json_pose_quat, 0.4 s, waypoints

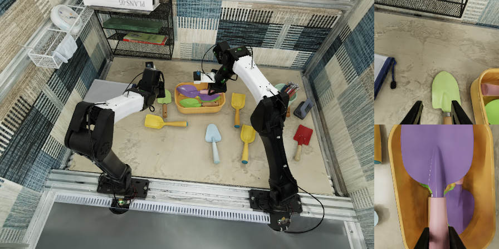R 440 -18 118, 5 36 -93, 99 8 9, 22. L 427 233 129, 78 6 -62, 13 -99 7, 35. Camera -182 46 845, 51 3 -86, 9 -100 2
{"right": {"position": [0.440, -0.018, 0.118], "rotation": [0.102, -0.661, -0.728, -0.152], "gripper": 0.022}, "left": {"position": [0.427, 0.233, 0.129], "rotation": [0.003, 0.898, 0.074, 0.433], "gripper": 0.035}}

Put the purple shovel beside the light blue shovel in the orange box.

{"right": {"position": [0.430, -0.025, 0.062], "rotation": [0.090, -0.671, -0.733, -0.070], "gripper": 0.000}, "left": {"gripper": 0.036}}
